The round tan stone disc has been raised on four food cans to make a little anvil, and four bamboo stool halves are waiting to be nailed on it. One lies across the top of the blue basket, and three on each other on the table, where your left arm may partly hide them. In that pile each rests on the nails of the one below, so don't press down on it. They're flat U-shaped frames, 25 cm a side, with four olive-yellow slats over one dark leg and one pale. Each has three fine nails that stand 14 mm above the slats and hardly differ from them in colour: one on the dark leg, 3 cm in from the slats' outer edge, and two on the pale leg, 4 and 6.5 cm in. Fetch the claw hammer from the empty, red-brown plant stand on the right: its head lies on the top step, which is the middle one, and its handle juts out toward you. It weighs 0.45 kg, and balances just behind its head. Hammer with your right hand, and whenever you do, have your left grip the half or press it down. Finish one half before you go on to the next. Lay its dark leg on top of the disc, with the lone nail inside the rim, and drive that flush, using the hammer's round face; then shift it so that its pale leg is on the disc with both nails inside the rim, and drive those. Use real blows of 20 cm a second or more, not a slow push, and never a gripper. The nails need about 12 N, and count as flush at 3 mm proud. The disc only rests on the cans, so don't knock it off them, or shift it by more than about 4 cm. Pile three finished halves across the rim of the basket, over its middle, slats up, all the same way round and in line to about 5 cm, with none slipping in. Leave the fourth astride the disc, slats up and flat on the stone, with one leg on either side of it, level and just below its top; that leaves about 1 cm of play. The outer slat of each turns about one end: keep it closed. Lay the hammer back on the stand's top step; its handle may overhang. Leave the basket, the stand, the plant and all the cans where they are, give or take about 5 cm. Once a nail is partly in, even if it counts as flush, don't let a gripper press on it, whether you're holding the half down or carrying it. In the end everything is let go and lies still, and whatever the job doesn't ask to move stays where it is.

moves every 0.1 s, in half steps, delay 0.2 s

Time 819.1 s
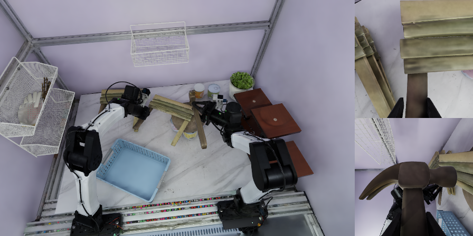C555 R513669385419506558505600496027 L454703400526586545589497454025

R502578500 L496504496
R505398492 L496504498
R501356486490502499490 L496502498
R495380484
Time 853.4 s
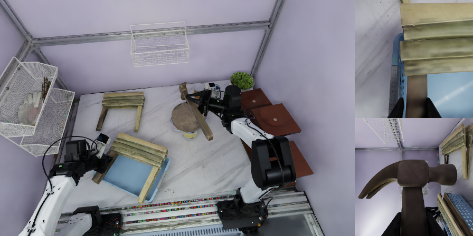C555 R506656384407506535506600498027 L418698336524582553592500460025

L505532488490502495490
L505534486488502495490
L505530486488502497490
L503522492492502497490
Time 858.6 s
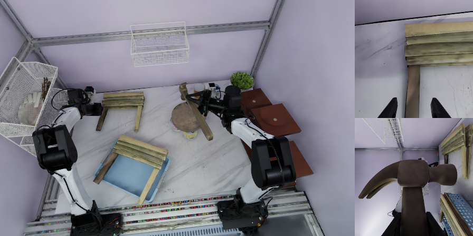C555 R506656384407506535506600497027 L385705411505578563600498495042

hold
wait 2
L501524514
L502542528
L504554534
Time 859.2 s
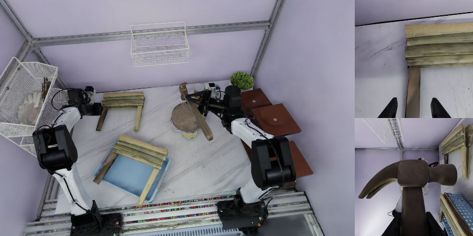C555 R506656384407506535506600497027 L385705412505577563600498495042

L506550528500502498500
L507536517
L507520513
L507514509
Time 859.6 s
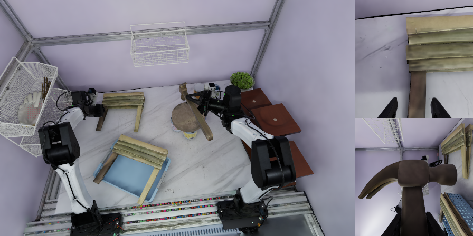C555 R506656384407506535506600497027 L384715415505579562600498496042

L510518505
L510528499
L513536493
L513540489494502496500
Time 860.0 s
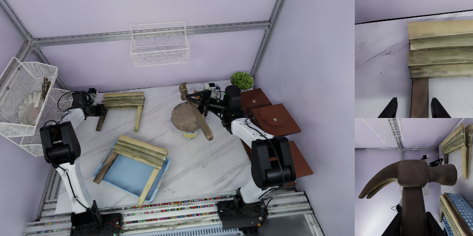C555 R506656384407506535506600497027 L383715418504576565600499495042

L513542487494502496500
L513536489494502496500
L515528489494502496500
L515522489496502496500
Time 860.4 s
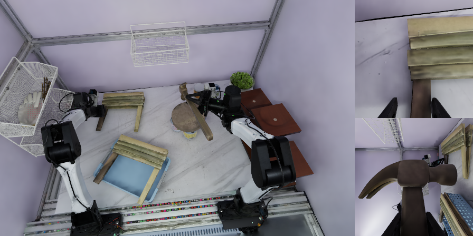C555 R506656384407506535506600497027 L383718418504576565600499495042

L513520489
L513518489
L515520487494502496500
L513516489494502498500
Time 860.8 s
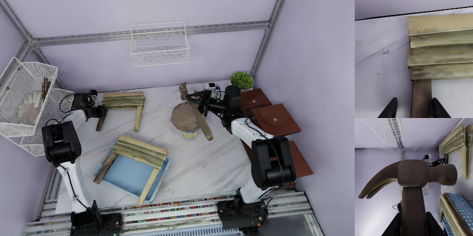C555 R506656384407506535506600497027 L383719418504576565600499495042

L511508493
L510506495
L508506495
L506504496
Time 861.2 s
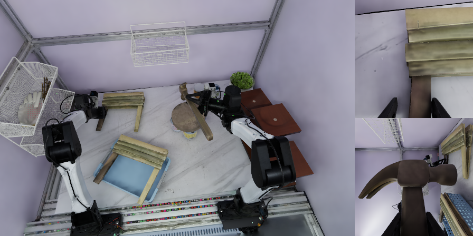C555 R506656384407506535506600497027 L384720417504577564600498495042

L502502496
hold
hold
hold
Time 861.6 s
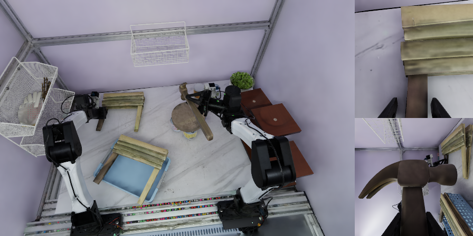C555 R506656384407506535506600497027 L385721417505577563600498495042

hold
hold
hold
L498498502502500500460
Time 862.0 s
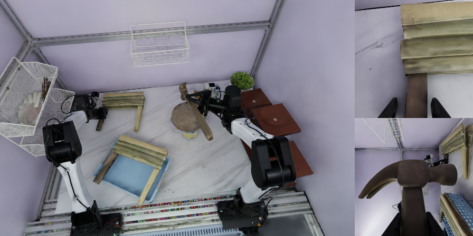C555 R506656384407506535506600497027 L385721417505578563600497495042

L498498502502500500460
L498498502502500500475
L498498502502500500475
L498498502502500500475
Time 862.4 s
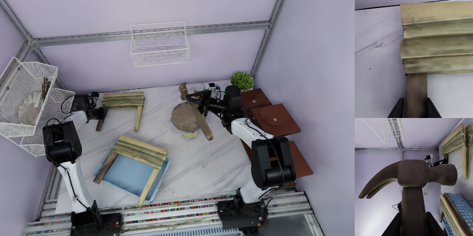C555 R506656384407506535506600497027 L385721417505578563600497495025

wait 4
L499470512508500501490
L498440522514500503490
L507402521514500503490
L513364521516502503490
L551342510512508503490
L590322502510516505490
L623318496508522505490
L637330487506524504490
L640362476500524504490
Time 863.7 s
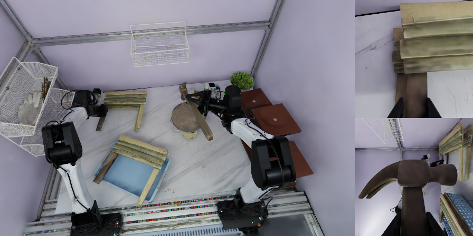C555 R506656384407506535506600497027 L393712415508580559599497490025

L635388465496522504490
L633410465496522504490
L635418467498522504490
L636418469504522504490
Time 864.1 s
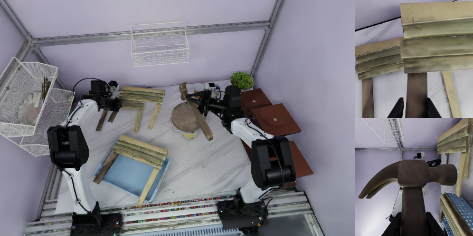C555 R506656384407506535506600497027 L418700412516583554597498474025

L638414473506522502490
L637418467508526501490
L635422461508530501490
L628434447508536501490
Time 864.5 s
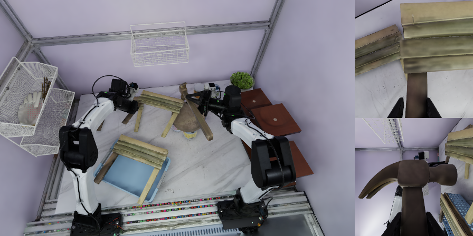C555 R506656384407506535506600497027 L445697404523587544590498457025

L623438432508540501490
L620440422510546499490
L616438410510552497490
L604450415508550495490
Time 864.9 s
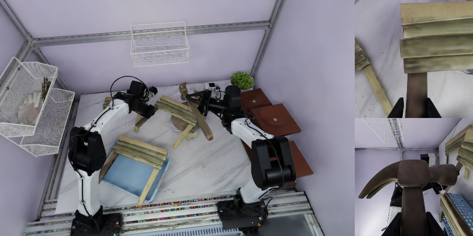C555 R506656384407506535506600497027 L463697396528588538581499441025

L593460426509546493490
R502516500 L561478452509530491490
R500534500 L536488476511518491490
R500558500 L518488495511510491490
